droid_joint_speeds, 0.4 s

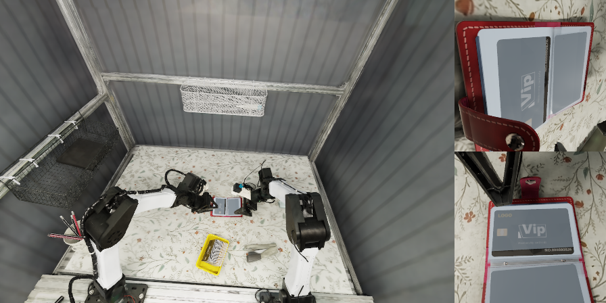R joints 9 114 72 -36 -48 -75, 363 -119 59, 2 76 -65, 100 -2 0, 95. L joints -32 111 65 -10 32 -46, 338 -5 45, 12 -69 -71, 2 -71 70, 33. Camera -78 -69 843, 70 1 -71, 5 -100 3

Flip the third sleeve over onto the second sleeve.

[0.00, 0.00, 0.00, 0.00, 0.00, 0.00, 0.00, 0.00, 0.00, 0.00, 0.00, 0.00, 0.00, 0.65]
